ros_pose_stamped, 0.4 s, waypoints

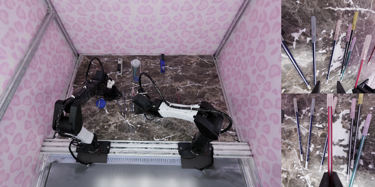R 231 38 87, 44 37 -82, 26 -93 -28, 6. L 303 163 90, 15 -57 -81, 19 -78 59, 24. Camera -163 -3 963, 49 3 -87, 2 -100 -2
right_pose: {position: {x: 0.2306, y: 0.0375, z: 0.0867}, orientation: {x: -0.950, y: -0.092, z: -0.246, w: 0.170}}
right_gripper: {position: 0.0056}
left_pose: {position: {x: 0.3026, y: 0.1625, z: 0.0904}, orientation: {x: 0.943, y: 0.115, z: 0.044, w: 0.309}}
left_gripper: {position: 0.0237}

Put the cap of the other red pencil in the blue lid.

right_pose: {position: {x: 0.2250, y: 0.0412, z: 0.0862}, orientation: {x: -0.948, y: -0.108, z: -0.225, w: 0.199}}
right_gripper: {position: 0.0000}
left_pose: {position: {x: 0.3049, y: 0.1303, z: 0.1092}, orientation: {x: 0.910, y: 0.135, z: 0.056, w: 0.387}}
left_gripper: {position: 0.0238}
